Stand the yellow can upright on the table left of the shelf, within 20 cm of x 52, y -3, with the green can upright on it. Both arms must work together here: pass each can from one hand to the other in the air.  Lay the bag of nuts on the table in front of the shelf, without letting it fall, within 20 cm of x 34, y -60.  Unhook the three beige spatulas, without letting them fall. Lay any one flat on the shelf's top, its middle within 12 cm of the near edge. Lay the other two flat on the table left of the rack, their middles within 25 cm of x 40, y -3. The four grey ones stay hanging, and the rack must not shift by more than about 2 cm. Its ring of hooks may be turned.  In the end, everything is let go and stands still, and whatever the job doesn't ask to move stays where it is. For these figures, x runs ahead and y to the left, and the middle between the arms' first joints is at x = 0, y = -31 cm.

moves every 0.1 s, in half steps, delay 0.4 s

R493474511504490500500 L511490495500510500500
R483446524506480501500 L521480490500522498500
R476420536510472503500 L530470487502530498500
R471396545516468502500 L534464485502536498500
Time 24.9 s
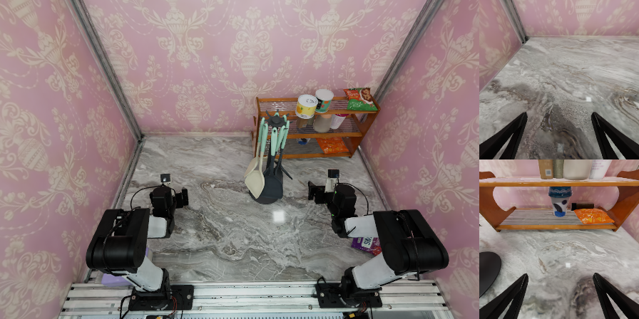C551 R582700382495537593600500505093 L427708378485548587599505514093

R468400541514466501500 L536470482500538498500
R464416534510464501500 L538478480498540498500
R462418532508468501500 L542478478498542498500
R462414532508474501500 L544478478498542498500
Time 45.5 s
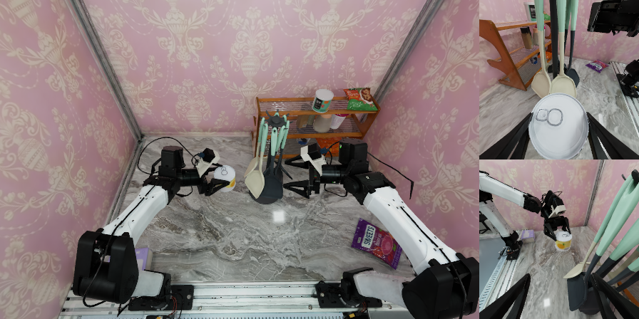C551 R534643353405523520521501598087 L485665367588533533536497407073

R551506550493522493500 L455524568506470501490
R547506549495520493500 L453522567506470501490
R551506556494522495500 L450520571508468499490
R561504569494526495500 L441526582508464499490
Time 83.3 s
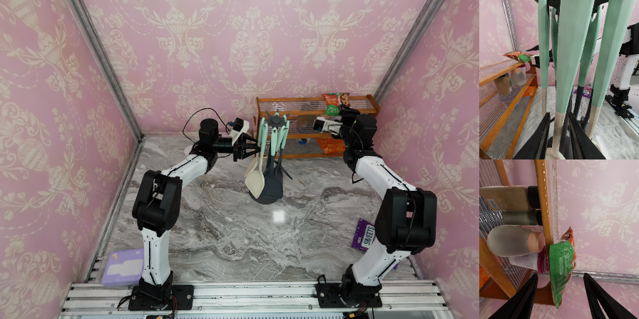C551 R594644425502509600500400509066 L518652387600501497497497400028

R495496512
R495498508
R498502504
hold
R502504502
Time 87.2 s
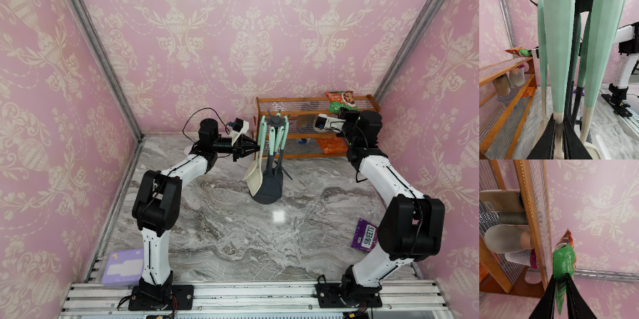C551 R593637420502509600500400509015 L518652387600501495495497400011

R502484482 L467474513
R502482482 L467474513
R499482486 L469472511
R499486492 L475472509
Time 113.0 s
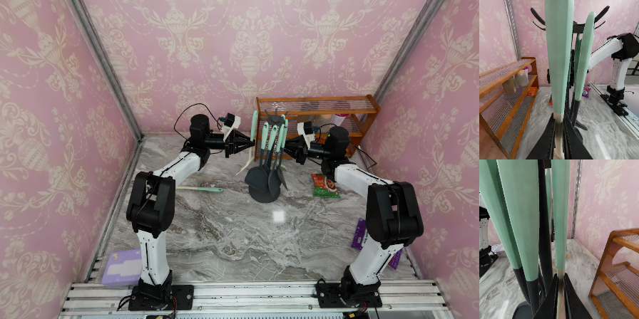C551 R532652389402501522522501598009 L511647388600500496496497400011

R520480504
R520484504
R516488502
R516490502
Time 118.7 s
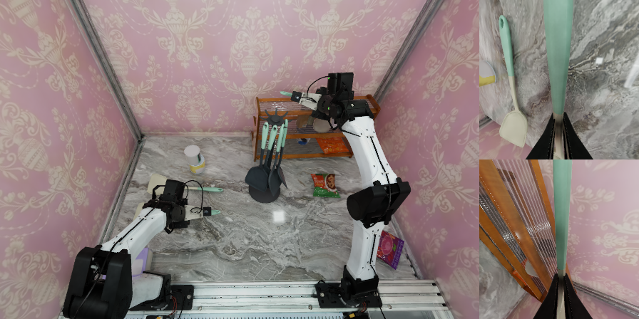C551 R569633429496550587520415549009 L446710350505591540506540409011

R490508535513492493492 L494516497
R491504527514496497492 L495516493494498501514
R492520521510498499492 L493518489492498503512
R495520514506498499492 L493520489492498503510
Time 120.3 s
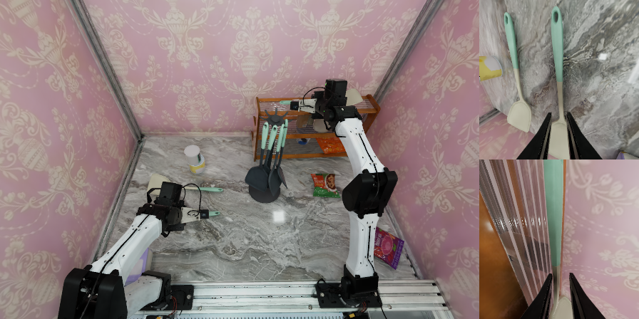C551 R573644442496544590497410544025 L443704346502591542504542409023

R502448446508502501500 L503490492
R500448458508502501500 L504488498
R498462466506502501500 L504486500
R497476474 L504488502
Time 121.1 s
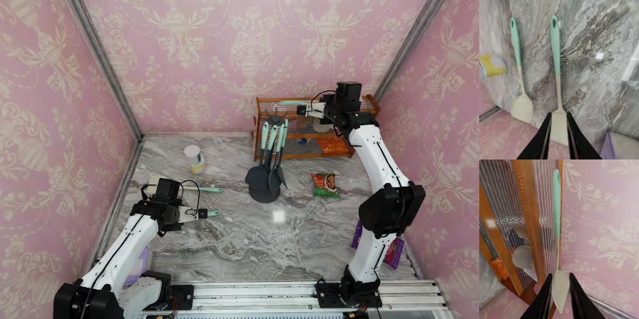C551 R574635426496543590497410543025 L443697343502592540504540408023

R498488482
R498488480
R495490485
R495494491
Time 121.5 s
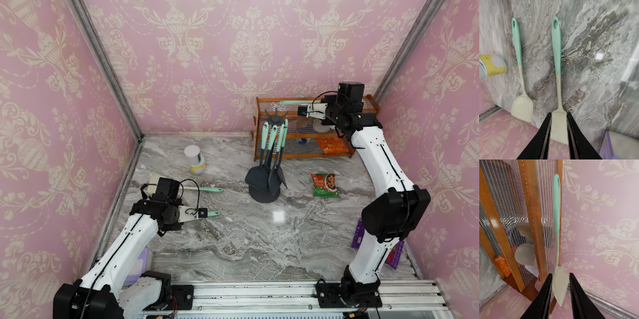C551 R574634423496543590497410543025 L443697343502592540505540408023

R496498496
hold
hold
hold
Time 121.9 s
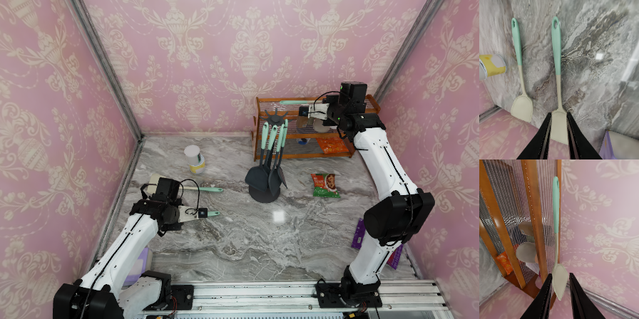C551 R575632421496543590497410543025 L443697343502592540505540408023

hold
hold
hold
hold
hold
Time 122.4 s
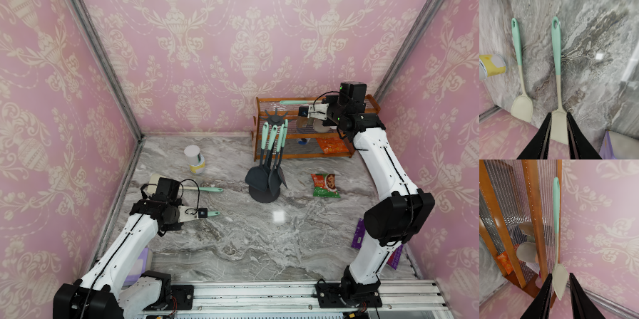C551 R574632421496543590497410543025 L443697343502592540505540408023

hold
hold
hold
hold
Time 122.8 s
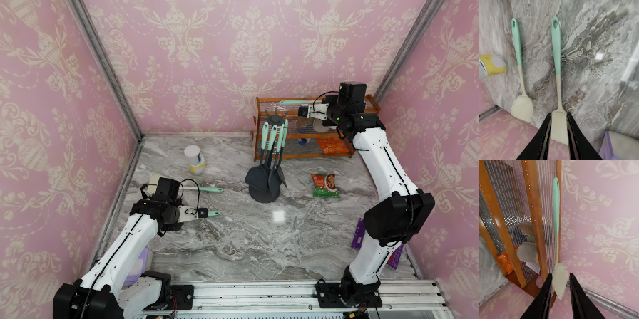C551 R574632421497543590497410543025 L443697343502592540505540408023

hold
hold
hold
hold
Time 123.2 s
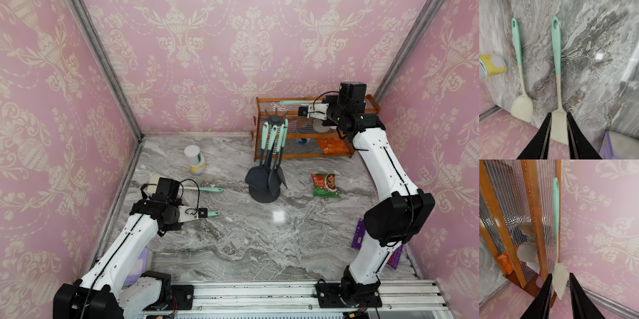C551 R574632421497543590498410543026 L443697343502592540505540408023

hold
hold
hold
hold
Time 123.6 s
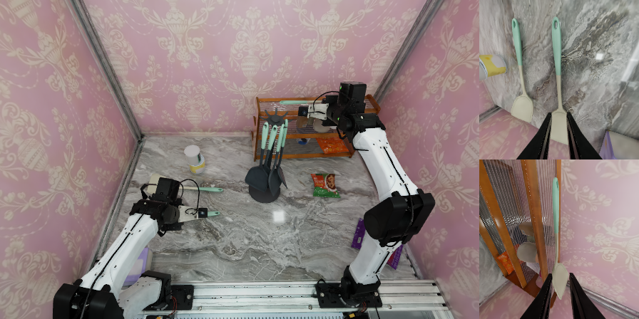C551 R574632421497543590498410543026 L443697343502592540505540408023

hold
hold
hold
hold
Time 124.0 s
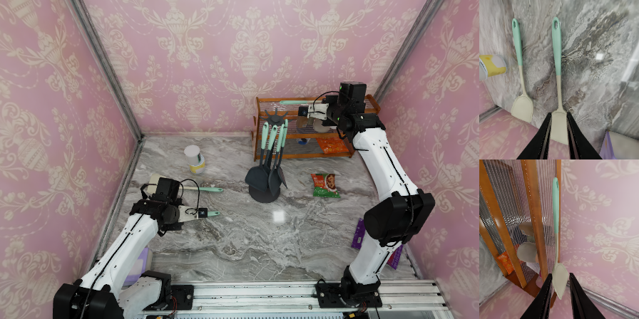C551 R574632421497543590498410543026 L443697343502592540505540408023

done
